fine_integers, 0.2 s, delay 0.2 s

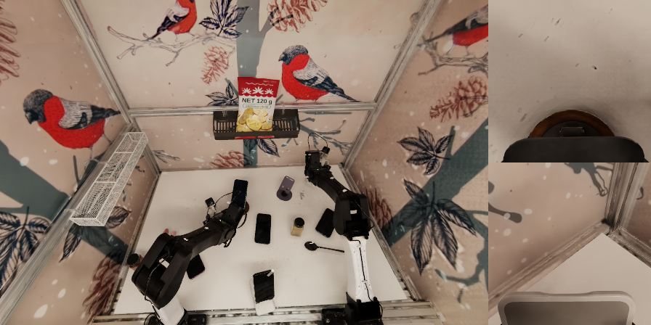R 645 -363 126, 68 -57 -46, -66 -75 -2, 66. L 374 196 85, 65 41 -64, 53 -85 0, 67. Camera -59 63 893, 69 -1 -72, -3 -100 -1
64503,-36338,12582,22629,-8642,13931,6594,37447,19624,8463,-25503,-7251,-11864,6746

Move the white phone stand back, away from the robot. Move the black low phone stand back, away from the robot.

64442,-36428,9627,22911,-8455,13450,5248,37154,19438,6880,-25924,-7260,-11441,5348
